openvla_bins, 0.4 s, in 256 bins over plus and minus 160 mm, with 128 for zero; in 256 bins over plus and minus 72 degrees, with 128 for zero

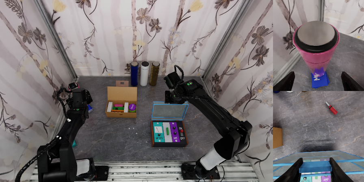R 204 53 803, 2 25 97, 100 4 -3, 50. L -360 37 844, -46 -29 84, 86 -39 34, 85. Camera 882, 1 -62 -78

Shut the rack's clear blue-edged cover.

126 166 104 123 128 128 115 128 128 128 128 128 128 215
